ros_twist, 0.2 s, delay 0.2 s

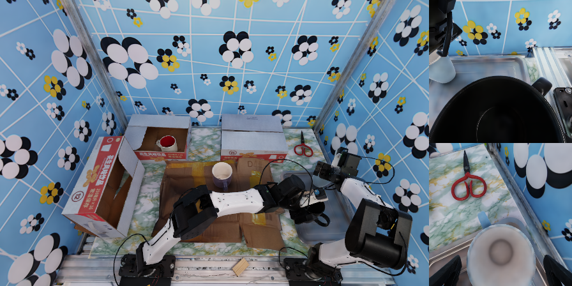R 366 -452 121, 65 -27 -71, -39 -92 0, 92. L 181 -302 159, 3 -87 -49, -100 -3 -2, 81. Camera -124 62 886, 64 1 -76, 2 -100 1

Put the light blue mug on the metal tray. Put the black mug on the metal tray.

right_twist: {linear: {x: 0.020, y: -0.010, z: 0.067}, angular: {x: -0.06, y: -0.16, z: -0.02}}
right_gripper: {position: 0.093}
left_twist: {linear: {x: -0.019, y: -0.060, z: -0.084}, angular: {x: -0.15, y: -0.06, z: -0.04}}
left_gripper: {position: 0.040}
